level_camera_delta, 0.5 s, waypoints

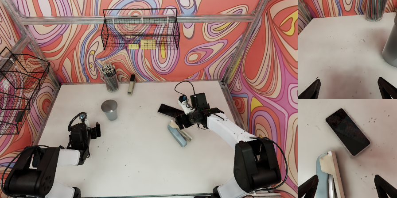R 183 765 486, -24 84 48, 89 -1 46, 92. L -334 805 473, -18 44 88, 98 10 15, 92. Camera 864, -1 78 63, 100 1 0

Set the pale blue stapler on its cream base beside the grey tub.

R468535469477471486500
